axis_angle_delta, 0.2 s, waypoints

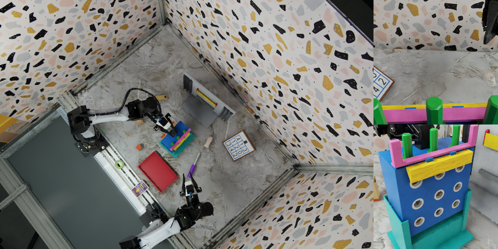R 262 -207 232, 46 87 -17, 89 -46 1, 28. L 344 -12 254, 11 -98 -15, -99 -11 0, 22. Camera 289 -169 1508, 10 12 -99, 76 -65 0

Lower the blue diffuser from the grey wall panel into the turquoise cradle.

right position: 0.0 0.0 0.0; rotation: 0.04 -0.74 0.68 0.1; gripper: 2.8
left position: 0.0 -0.1 -0.7; rotation: -0.47 -0.88 -0.09 1.3; gripper: 0.0
